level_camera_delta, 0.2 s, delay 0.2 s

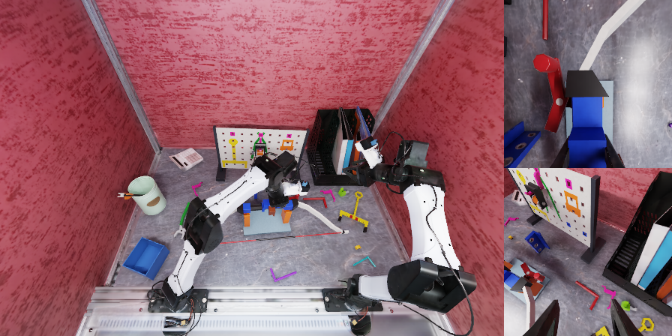R 360 566 472, -47 58 67, 81 0 58, 48. L 127 713 415, 33 94 4, 10 1 -100, 28. Camera 879, 1 77 63, 100 -2 0

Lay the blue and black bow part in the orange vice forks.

R500500500500500500499 L500489501502500498472
